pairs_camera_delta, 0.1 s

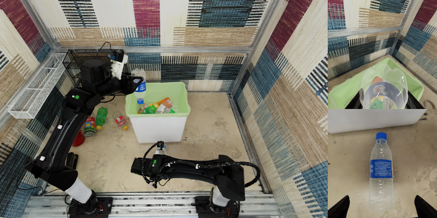R -16 275 799, 7 14 99, 99 6 -8, 92. L -114 -129 664, 69 -37 63, 73 36 -58, 52. Camera 914, 0 -61 -79

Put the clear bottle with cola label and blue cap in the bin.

R: grip=+1 | L: position x=+42 y=+9 z=+65 rotation rx=+5.8 ry=-8.3 rz=+19.1 grip=-22
